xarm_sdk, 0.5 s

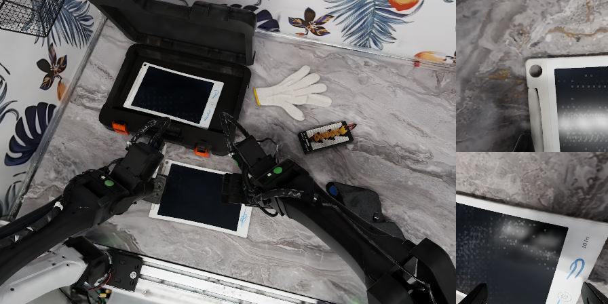R 236 14 35, 0 30 -95, 16 -94 -30, 79. L 225 234 14, 35 -3 -94, -8 -100 0, 0. Camera 93 9 752, 32 8 -94, 23 -97 0
right.set_servo_cartesian([235.7, 14.3, 35.2, -162.7, -2.9, 9.0])
right.set_gripper_position(722)
left.set_servo_cartesian([225.1, 234.1, 14.2, -180.0, -20.7, -4.6])
left.set_gripper_position(0)

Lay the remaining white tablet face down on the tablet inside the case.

right.set_servo_cartesian([233.8, 8.7, 20.8, -163.2, -2.4, 9.0])
right.set_gripper_position(727)
left.set_servo_cartesian([225.0, 234.3, 14.2, -179.9, -20.7, -4.6])
